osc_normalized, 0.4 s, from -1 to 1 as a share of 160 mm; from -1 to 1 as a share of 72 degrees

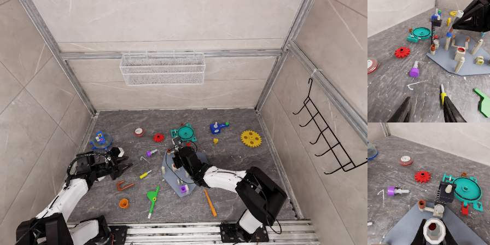R 346 -17 130, 79 42 -45, 49 -87 4, 17. L 284 220 137, 53 -73 -43, -81 -59 0, 39. Camera -104 -50 896, 64 0 -77, -2 -100 -1

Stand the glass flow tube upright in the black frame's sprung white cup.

[0.029, -0.003, -0.014, 0.009, -0.003, -0.027, 0.95, 0.000, 0.000, 0.000, -0.002, 0.002, 0.001, 0.14]
